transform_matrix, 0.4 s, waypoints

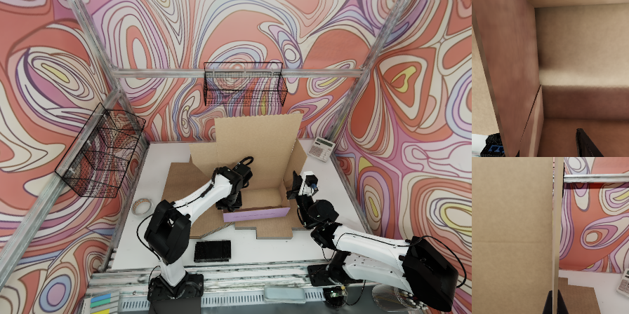R 310 -168 271, 99 8 15, 8 -100 -1, 2. L 263 103 121, 11 9 -99, 0 -100 -9, 42. Camera -104 102 887, 64 -6 -77, -7 -100 1
right matrix: -0.147 0.084 0.986 0.310 -0.020 -0.996 0.082 -0.168 0.989 -0.008 0.148 0.271; gripper: 0.002
left matrix: 0.994 0.005 0.108 0.263 -0.005 -0.996 0.090 0.103 0.108 -0.090 -0.990 0.121; gripper: 0.042

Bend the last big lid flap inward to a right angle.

right matrix: -0.152 -0.017 0.988 0.312 0.007 -1.000 -0.016 -0.191 0.988 0.004 0.152 0.272; gripper: 0.000
left matrix: 0.891 -0.185 0.415 0.295 -0.144 -0.981 -0.129 0.096 0.431 0.055 -0.901 0.210
